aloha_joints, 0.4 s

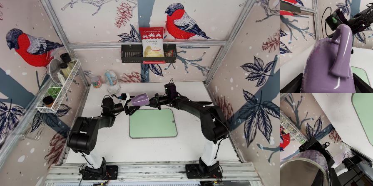R joints 25 110 76 -1 -62 93, 372 20 191, -1 96 -28, -58 -23 -78, 8. L joints -10 97 41 58 60 0, 367 88 216, 34 -94 0, -94 -34 -1, 74. Camera -119 58 895, 64 1 -77, -1 -100 -2
[-0.180, 1.697, 0.708, 1.006, 1.052, 0.008, 0.83, 0.428, 1.918, 1.323, -0.012, -1.082, 1.631, 0.09]

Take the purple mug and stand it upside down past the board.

[-0.187, 1.700, 0.733, 0.998, 1.061, 0.011, 0.38, 0.429, 1.921, 1.323, -0.014, -1.075, 1.631, 0.00]
